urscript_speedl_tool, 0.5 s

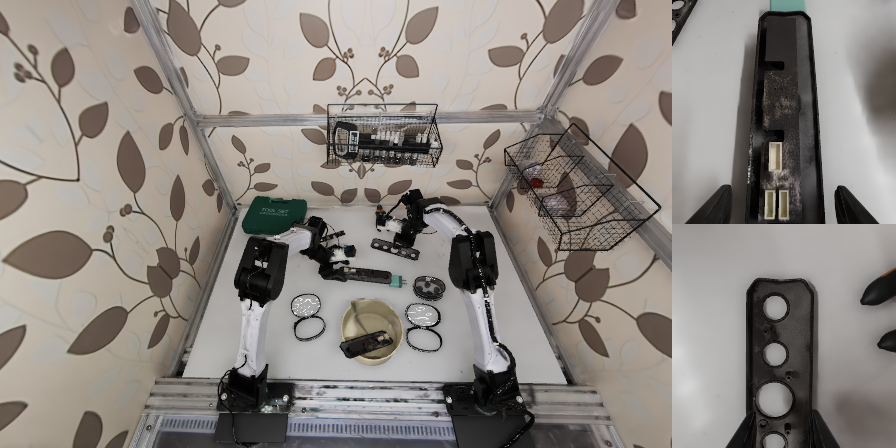R 197 849 649, -32 93 15, 38 -2 93, 31. L -3 848 531, 68 73 -11, -16 0 -99, 65. Camera 887, -3 75 66, 100 4 0

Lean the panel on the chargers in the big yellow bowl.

speedl(in_tool([0.000, 0.000, 0.000, 0.00, 0.00, 0.00]), a=5) # right
rq_move(173) # right
speedl(in_tool([-0.004, 0.000, 0.004, -0.01, -0.02, -0.01]), a=5) # left
rq_move(101) # left
